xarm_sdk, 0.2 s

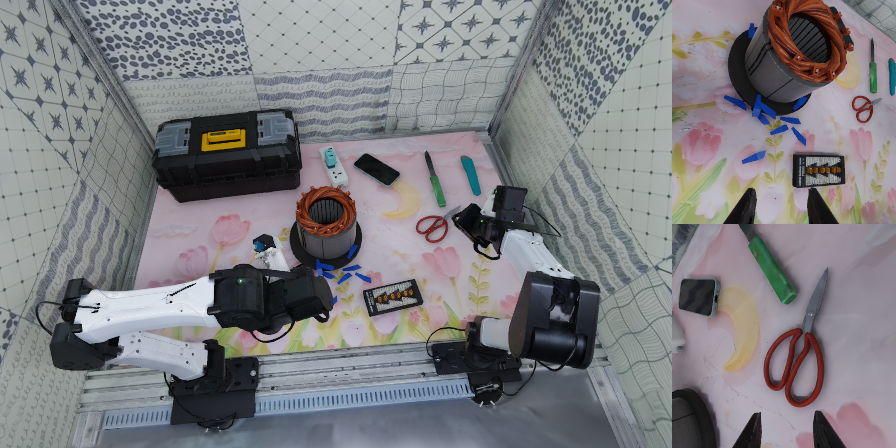R 320 -329 108, 66 19 -73, -43 -70 -57, 29. L 137 79 232, 67 -24 -70, 17 -87 46, 31. Camera -192 20 930, 54 -2 -84, -7 -100 -2
right.set_servo_cartesian([320.2, -328.7, 107.9, -142.0, -22.5, -48.0])
right.set_gripper_position(281)
left.set_servo_cartesian([136.7, 78.7, 231.6, 146.6, -32.9, 30.6])
left.set_gripper_position(300)

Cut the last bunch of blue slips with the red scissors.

right.set_servo_cartesian([318.4, -327.0, 112.0, -141.1, -22.0, -48.2])
right.set_gripper_position(285)
left.set_servo_cartesian([136.6, 78.9, 231.6, 146.5, -32.9, 30.6])
left.set_gripper_position(297)
